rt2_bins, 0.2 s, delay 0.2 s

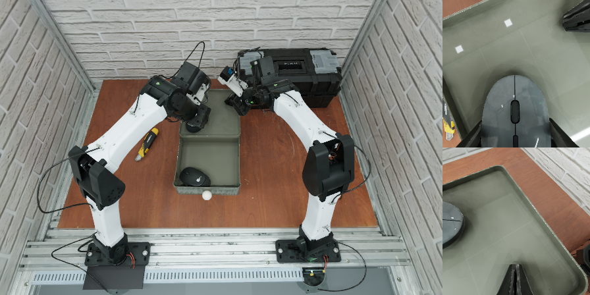R 449 -62 222, 40 65 -65, 85 -52 1, 0. L 378 44 231, 40 -19 -89, -44 -90 -1, 61. Camera -141 -39 908, 51 1 -86, -1 -100 -2

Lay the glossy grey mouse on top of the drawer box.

0 128 128 128 128 128 128 255 128 128 128 128 128 128 48
